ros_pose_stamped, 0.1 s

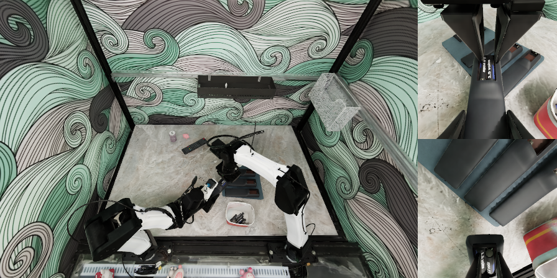R 288 -32 110, -3 1 -100, -71 -71 1, 18. L 231 30 91, 63 -62 -46, -70 -71 0, 44. Camera -119 64 901, 64 -1 -77, 1 -100 2
right_pose: {position: {x: 0.2878, y: -0.0319, z: 0.1105}, orientation: {x: -0.924, y: 0.382, z: 0.014, w: 0.001}}
right_gripper: {position: 0.0178}
left_pose: {position: {x: 0.2308, y: 0.0301, z: 0.0910}, orientation: {x: 0.791, y: -0.326, z: 0.480, w: 0.195}}
left_gripper: {position: 0.0442}

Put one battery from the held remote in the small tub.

right_pose: {position: {x: 0.2866, y: -0.0326, z: 0.1094}, orientation: {x: -0.924, y: 0.381, z: 0.017, w: -0.004}}
right_gripper: {position: 0.0098}
left_pose: {position: {x: 0.2316, y: 0.0284, z: 0.0941}, orientation: {x: 0.787, y: -0.324, z: 0.486, w: 0.199}}
left_gripper: {position: 0.0000}
